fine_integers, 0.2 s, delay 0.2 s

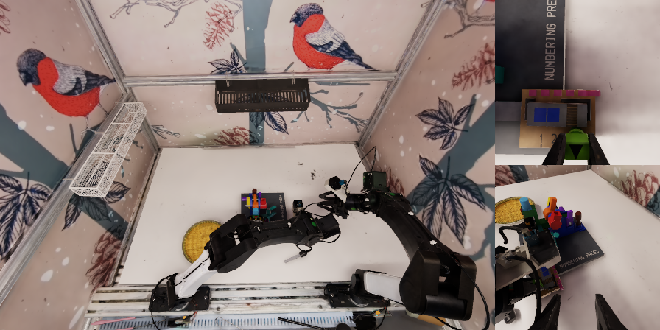R 282 -209 181, 37 77 -52, 90 -44 -1, 30. L 224 -122 58, 48 0 -88, 0 -100 1, 21. Camera -119 63 883, 64 0 -77, -2 -100 -1
28186,-20858,18140,-20004,-12503,-11191,2982,22355,-12235,5806,30380,92,7836,2073

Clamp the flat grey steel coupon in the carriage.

28159,-20831,18158,-19986,-12498,-11196,2944,22157,-12032,4883,30509,25,7745,1644
